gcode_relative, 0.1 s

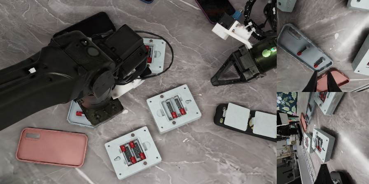R 282 -132 72, -27 80 -53, 33 -44 -83, 0. L 227 120 73, 10 10 -99, -84 -52 -14, 20. Camera 11 13 723, 35 3 -94, 1 -100 -3

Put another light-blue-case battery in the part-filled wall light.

T2 G91 G1 X0.0 Y4.8 Z-4.4 A0.3 B0.6 C-4.0 S20.3
